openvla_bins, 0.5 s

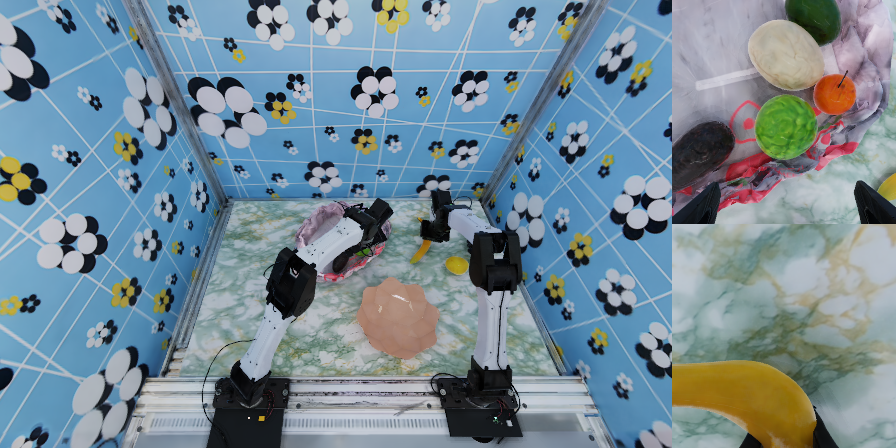R 359 53 1077, -2 35 94, 98 19 -5, 24. L 92 66 950, 5 25 97, 91 -41 5, 92. Camera 888, -1 -64 -77

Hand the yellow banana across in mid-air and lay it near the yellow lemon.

128 127 127 128 128 128 0 128 129 129 128 127 129 254
